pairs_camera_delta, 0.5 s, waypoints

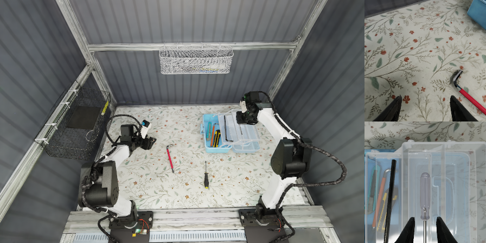R 344 -5 931, 2 21 98, 100 1 -2, 25. L -188 97 935, 43 -10 90, 86 33 -38, 61. Camera 884, -2 -63 -77

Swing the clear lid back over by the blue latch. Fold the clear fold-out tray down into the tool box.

R: position x=-27 y=+25 z=-66 rotation rx=+1.7 ry=+0.4 rz=-0.5 grip=-1 | L: position x=+70 y=-16 z=+16 rotation rx=+3.5 ry=+13.2 rz=+10.7 grip=+5
